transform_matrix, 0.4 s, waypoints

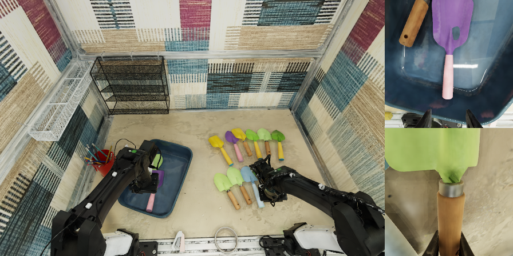R 188 -279 28, 12 -30 -95, -9 -95 29, 23. L 193 242 123, -2 1 -100, -4 -100 -1, 43. Camera -116 64 876, 64 -1 -77, -3 -100 -1
right matrix: 0.989 -0.091 0.116 0.188 -0.053 -0.953 -0.297 -0.279 0.138 0.288 -0.948 0.028; gripper: 0.023
left matrix: 0.999 -0.042 -0.018 0.193 -0.041 -0.999 0.011 0.242 -0.019 -0.011 -1.000 0.123; gripper: 0.043

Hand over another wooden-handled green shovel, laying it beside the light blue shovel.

right matrix: 0.990 -0.089 0.109 0.187 -0.053 -0.953 -0.298 -0.280 0.130 0.289 -0.948 0.028; gripper: 0.000
left matrix: 0.999 -0.040 -0.014 0.195 -0.040 -0.999 0.011 0.241 -0.014 -0.010 -1.000 0.121; gripper: 0.044
